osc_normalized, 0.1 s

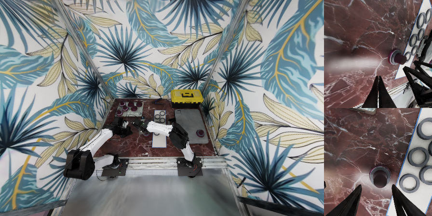R 257 85 83, 35 14 -93, 27 -96 -5, 63. L 230 204 80, 22 -45 -87, 22 -84 49, 0. Camera -110 -56 888, 62 -2 -79, -2 -100 2

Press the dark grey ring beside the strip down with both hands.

[0.007, -0.037, 0.002, 0.079, 0.050, 0.014, 0.30, 0.007, -0.006, -0.004, 0.000, 0.000, 0.000, 1.00]
